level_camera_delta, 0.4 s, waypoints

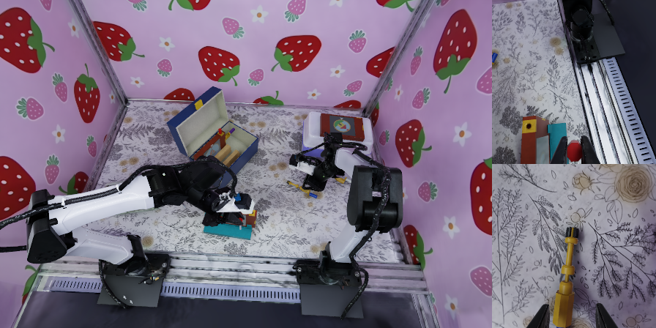R 235 857 491, -31 94 15, 44 1 90, 38. L -11 696 281, 71 68 -18, -25 0 -97, 11. Camera 911, 1 83 56, 100 -1 0

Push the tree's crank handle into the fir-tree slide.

R494495495494513490501 L500500500500500500489
